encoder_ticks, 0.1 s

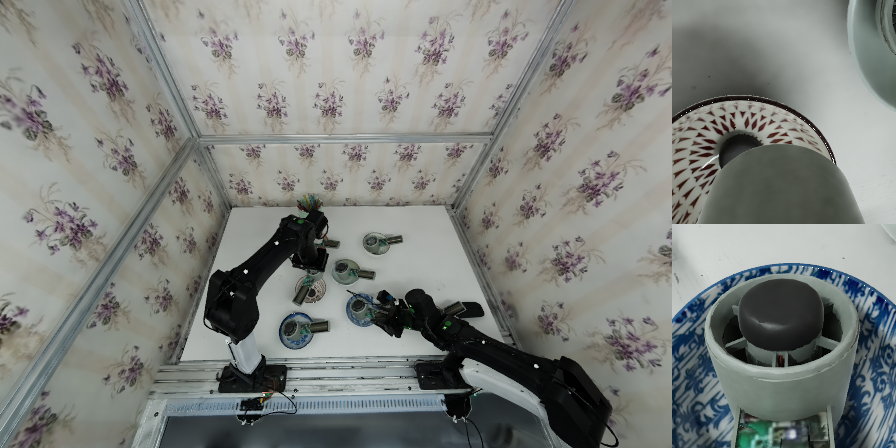R joints 38 53 15 -3 -18 -10, 170 -93 82, 37 69 -62, 86 -51 -6, 49. L joints -29 102 92 -73 4 -17, 303 121 163, 7 -12 -99, -22 -97 10, 59. Camera -122 58 896, 65 -2 -76, -2 -100 1
2485,2652,2215,2017,1847,1938,49,1716,3209,3090,1219,2097,1858,59

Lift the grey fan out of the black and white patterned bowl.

2485,2652,2215,2018,1847,1938,50,1722,3181,3083,1267,2124,1693,18
